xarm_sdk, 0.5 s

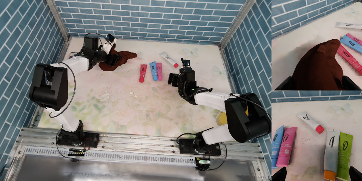R 368 -211 100, 84 0 -54, -2 -100 -3, 93. L 449 162 160, 67 -53 -52, -61 -79 2, 72. Camera -180 18 830, 51 2 -86, 6 -100 2
right.set_servo_cartesian([367.6, -211.3, 99.8, -176.6, -57.3, -4.3])
right.set_gripper_position(850)
left.set_servo_cartesian([448.9, 162.2, 159.9, 178.0, -58.7, -36.0])
left.set_gripper_position(653)

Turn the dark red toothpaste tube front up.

right.set_servo_cartesian([365.2, -74.0, 91.5, -191.9, -52.4, 3.8])
right.set_gripper_position(395)
left.set_servo_cartesian([519.7, 235.5, 182.4, 178.3, -64.0, -58.1])
left.set_gripper_position(287)
